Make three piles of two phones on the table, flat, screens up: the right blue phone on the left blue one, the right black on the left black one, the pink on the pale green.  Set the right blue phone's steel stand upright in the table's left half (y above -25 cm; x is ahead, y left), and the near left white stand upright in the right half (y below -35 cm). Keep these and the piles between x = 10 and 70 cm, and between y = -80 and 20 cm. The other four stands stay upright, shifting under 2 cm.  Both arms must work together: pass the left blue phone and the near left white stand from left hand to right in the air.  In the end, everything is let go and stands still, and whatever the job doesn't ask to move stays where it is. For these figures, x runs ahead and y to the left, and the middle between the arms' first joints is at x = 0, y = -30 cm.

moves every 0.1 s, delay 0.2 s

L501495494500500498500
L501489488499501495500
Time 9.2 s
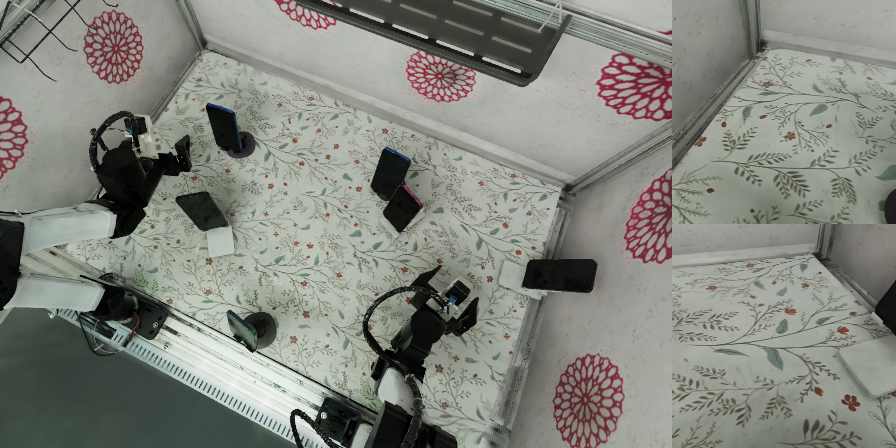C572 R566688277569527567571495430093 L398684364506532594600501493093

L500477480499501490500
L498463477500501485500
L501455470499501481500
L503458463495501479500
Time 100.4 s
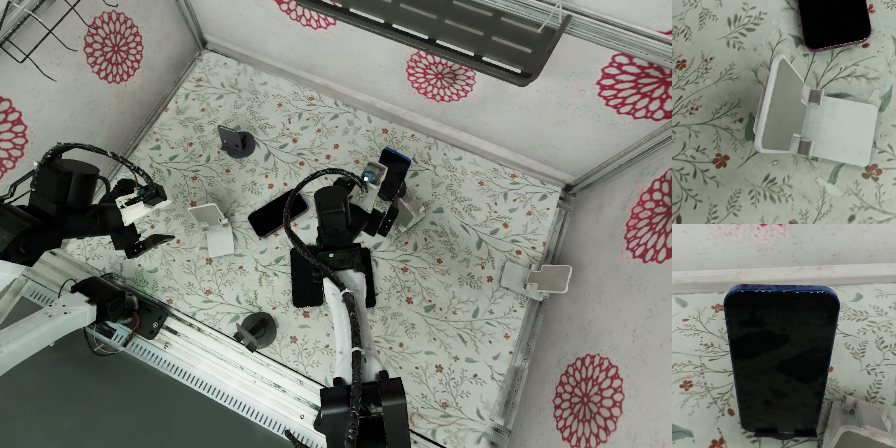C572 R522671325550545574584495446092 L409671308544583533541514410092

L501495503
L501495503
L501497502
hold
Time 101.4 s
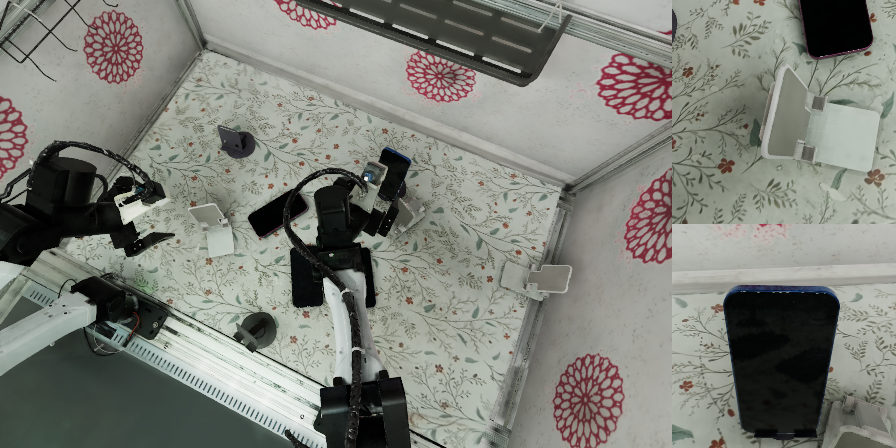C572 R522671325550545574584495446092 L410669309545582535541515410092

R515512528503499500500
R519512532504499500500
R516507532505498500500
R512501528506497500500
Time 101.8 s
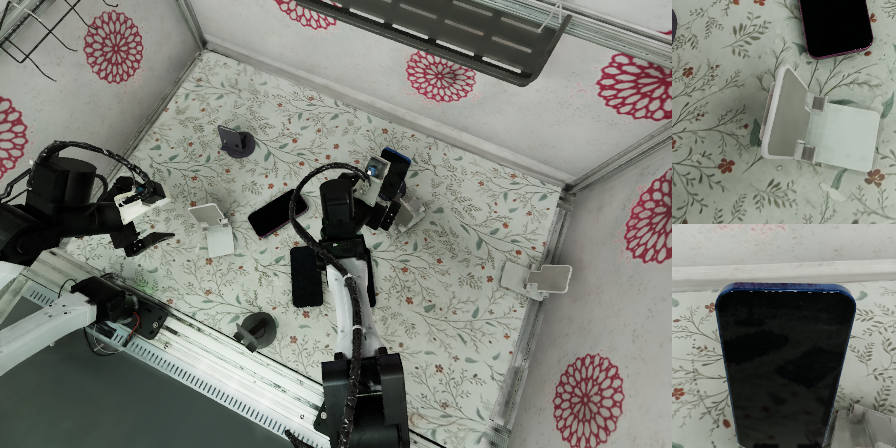C572 R525676330551546572583494445092 L410669309545582535541515410092

R509498524506496500500
R506496518505496500500
R505496516505497500500
R504497514504497500500
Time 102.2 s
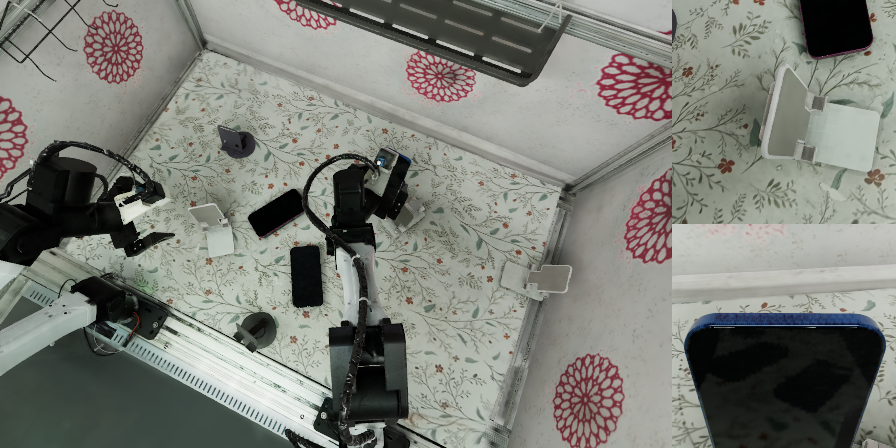C572 R530680338551545573583495445092 L410669309545582535541515410092

R504497514504497500500
R505498513503497500500
R506498512503498500500
R506498512503498500500
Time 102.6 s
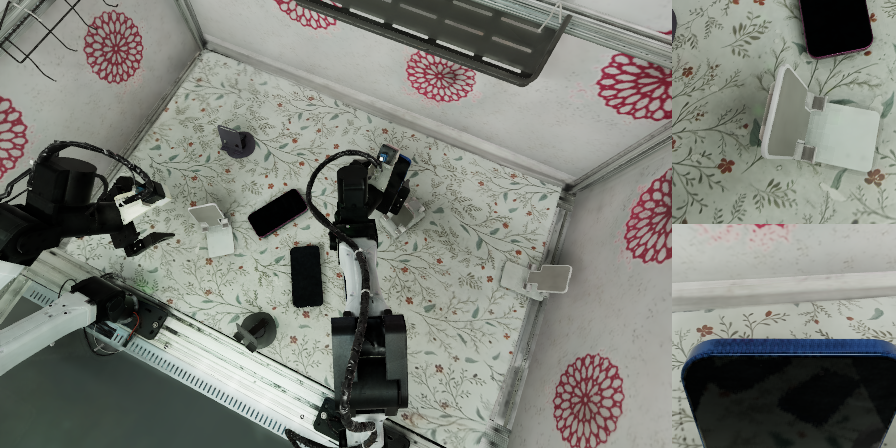C572 R531681340551544574583495445092 L410669309545582535541515410092

R505498511503498500500
R503497508503498500500
R502496507503497500500
R501495505503497500500
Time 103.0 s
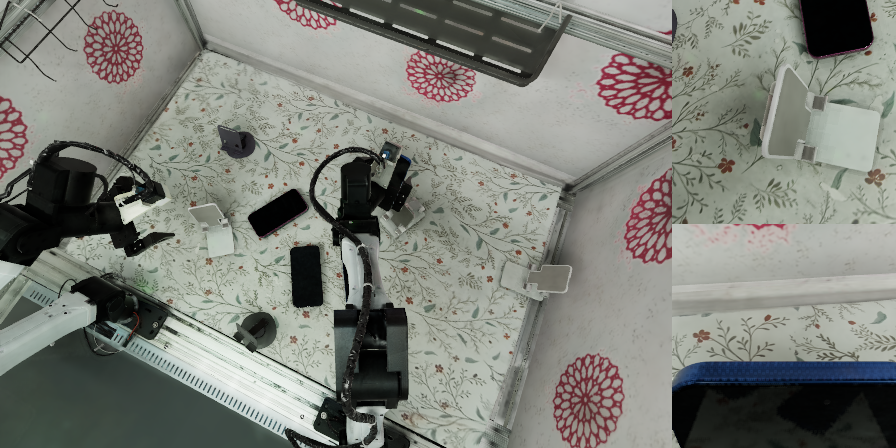C572 R532682342551544574583495445092 L410669309545582535542515410092

R502494505503498500500
R502495505503498500500
R502495505503498500500
R502496504
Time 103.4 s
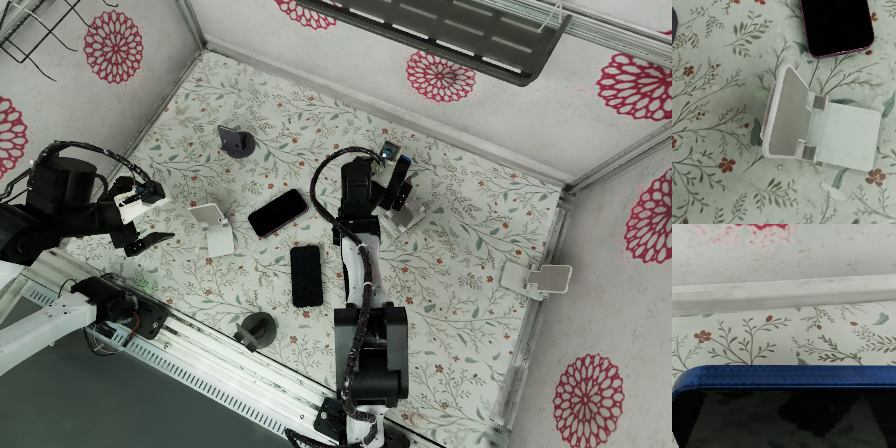C572 R532682343551544574584496445092 L410669309545582535542515410092

R500497503
hold
hold
hold
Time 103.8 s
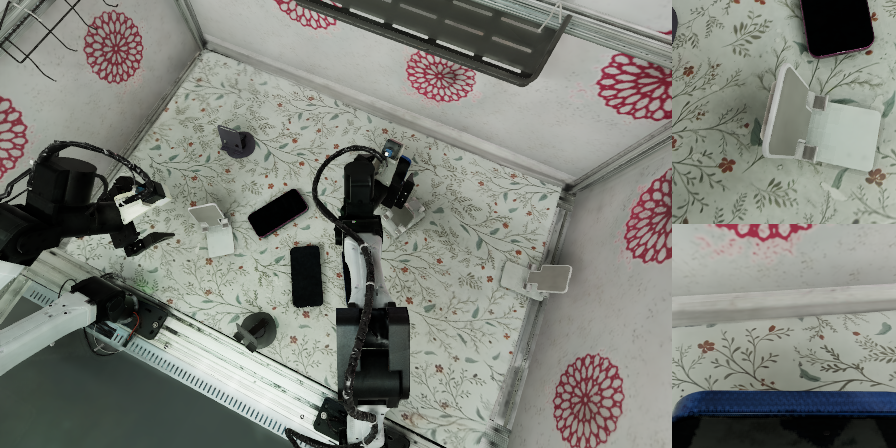C572 R532681344550542576584497446092 L410669309545582535542515410092

hold
hold
R500501499499500500464
R500501499499500500464
R500501499499500500480
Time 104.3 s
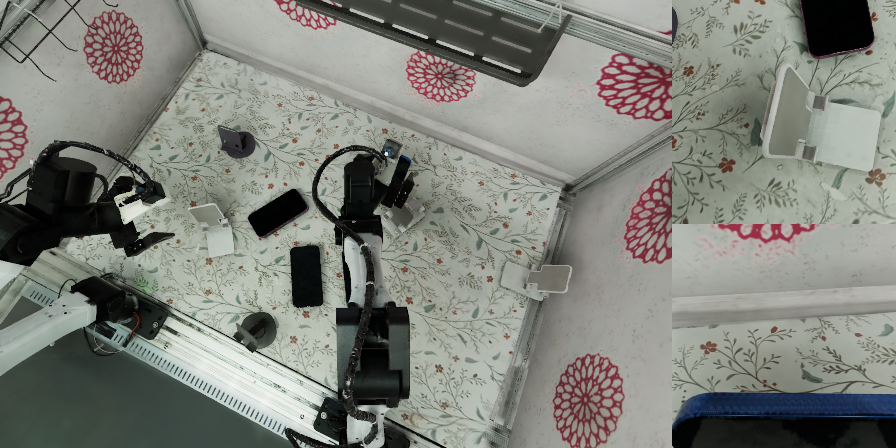C572 R532681344550542576585497447076 L410669309545582535542515410092

R500501499499500500485
R500501499499500500485
R500501499499500500485
hold
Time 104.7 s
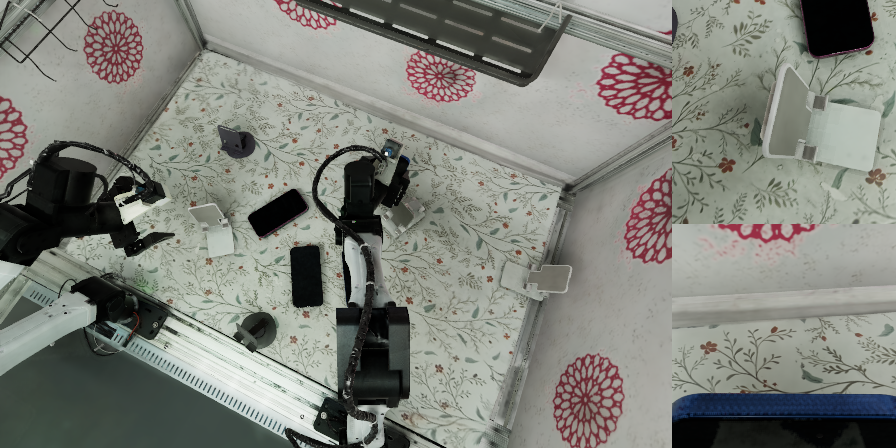C572 R532681344549542576585497447071 L410669309545582535542515410092

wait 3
R500495499500500500490
R500490499502500500490
R500480498504500500490
R500470498506500500490
R500456497508500499490
R501442497510500499490
R499435494504497501490
R497431492498494503490
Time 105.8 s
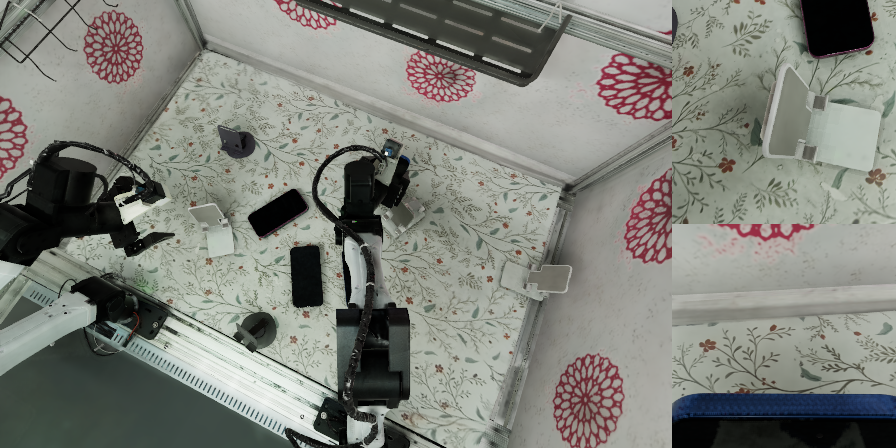C572 R532680343549543575585496447071 L410669309545582535542515410092

R495437488492491504490
R495450481487490504490
R492469473483490504490
R490484469479489504490
